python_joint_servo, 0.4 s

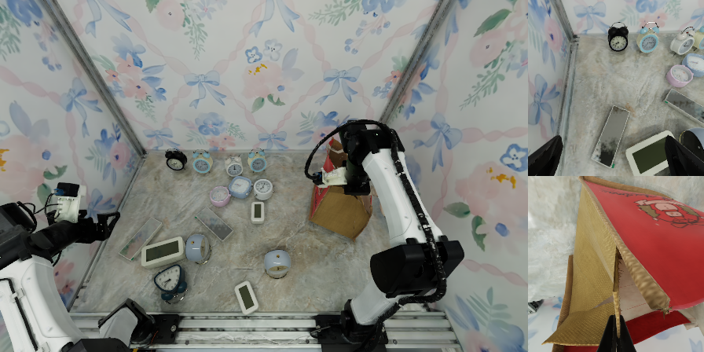R joints 5 99 109 -89 15 -80, 342 -322 253, 20 -24 -95, 97 -9 23, 3. L joints 47 55 59 -54 39 36, 244 410 261, 80 -6 -60, -7 -100 0, 92. Camera -46 -48 796, 63 0 -78, 0 -100 0
right.servo_j([0.080, 1.726, 1.909, -1.556, 0.258, -1.403])
right.gripper.move(0.003)
left.servo_j([0.821, 0.963, 1.036, -0.938, 0.682, 0.630])
left.gripper.move(0.092)

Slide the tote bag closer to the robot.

right.servo_j([0.088, 1.731, 1.913, -1.560, 0.290, -1.391])
right.gripper.move(0.000)
